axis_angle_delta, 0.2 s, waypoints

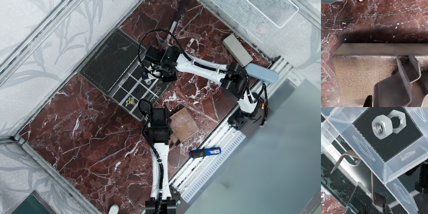R 399 -156 70, -2 16 -99, 81 -58 -11, 15. L 243 54 94, -1 0 -100, -24 -97 0, 2. Camera 265 17 1157, 5 -5 -100, -74 -67 0

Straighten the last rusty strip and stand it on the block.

right position: -0.2 0.3 -1.9; rotation: -0.97 0.07 0.24 1.8; gripper: 1.4
left position: -0.3 0.2 -2.1; rotation: 0.81 0.57 0.11 0.6; gripper: 0.0
